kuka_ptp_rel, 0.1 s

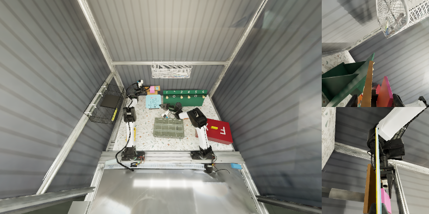R joints 27 129 71 68 -47 -104, 435 59 170, 27 96 11, -36 0 93, 4. L joints 3 153 130 58 75 -94, 611 175 260, 27 -95 14, -53 -2 85, 37. Camera -147 49 897, 61 1 -79, -1 -100 -2

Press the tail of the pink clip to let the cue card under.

R: GRIP(0.0)
L: PTP_REL {A1 0.02, A2 0.09, A3 -0.06, A4 -0.27, A5 -0.13, A6 0.56}
L: GRIP(26.2)
